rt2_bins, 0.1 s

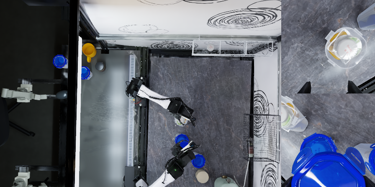R 270 -46 236, 29 31 -91, 74 -67 0, 86. L 249 179 202, 23 -18 -96, -54 -84 2, 53. Camera 23 256 2016, -1 2 -100, 100 2 -1

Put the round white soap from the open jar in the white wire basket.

0 128 127 128 128 128 127 40 127 125 126 128 128 129 115
